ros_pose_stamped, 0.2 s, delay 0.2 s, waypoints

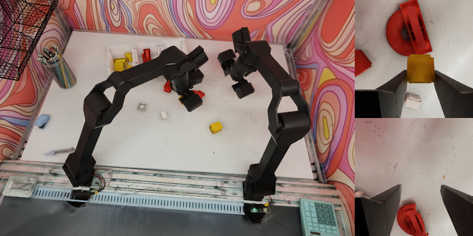R 405 -213 111, 28 7 -96, -82 -50 -28, 50. L 322 -33 93, 13 -14 -98, -81 -58 -3, 27. Camera -159 -29 811, 47 2 -88, 8 -100 2
right_pose: {position: {x: 0.4053, y: -0.2130, z: 0.1111}, orientation: {x: -0.858, y: 0.492, z: -0.107, w: 0.100}}
right_gripper: {position: 0.0496}
left_pose: {position: {x: 0.3220, y: -0.0330, z: 0.0931}, orientation: {x: 0.886, y: -0.455, z: 0.090, w: 0.031}}
left_gripper: {position: 0.0271}

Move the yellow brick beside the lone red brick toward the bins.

right_pose: {position: {x: 0.3639, y: -0.1961, z: 0.1011}, orientation: {x: -0.982, y: 0.150, z: -0.102, w: 0.042}}
left_pose: {position: {x: 0.4162, y: 0.0446, z: 0.1131}, orientation: {x: 0.854, y: -0.501, z: 0.139, w: 0.010}}
left_gripper: {position: 0.0000}
